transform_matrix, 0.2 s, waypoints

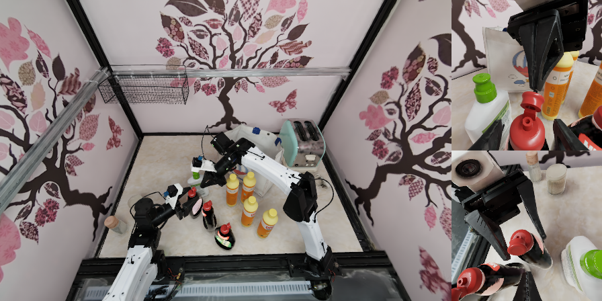R 260 127 207, -34 70 -63, 94 23 -25, 0. L 234 175 181, 64 -76 -11, -76 -65 1, 51. Camera -107 49 856, 64 -2 -76, -3 -100 0
right matrix: 0.025 0.940 -0.339 0.260 0.673 0.235 0.701 0.127 0.739 -0.246 -0.627 0.207; gripper: 0.000
left matrix: 0.078 -0.764 0.640 0.234 -0.079 -0.645 -0.760 0.175 0.994 0.009 -0.111 0.181; gripper: 0.051

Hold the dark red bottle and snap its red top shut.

right matrix: 0.007 0.947 -0.322 0.257 0.664 0.236 0.709 0.127 0.747 -0.219 -0.627 0.215
left matrix: 0.070 -0.765 0.641 0.234 -0.078 -0.644 -0.761 0.175 0.994 0.003 -0.105 0.183; gripper: 0.052
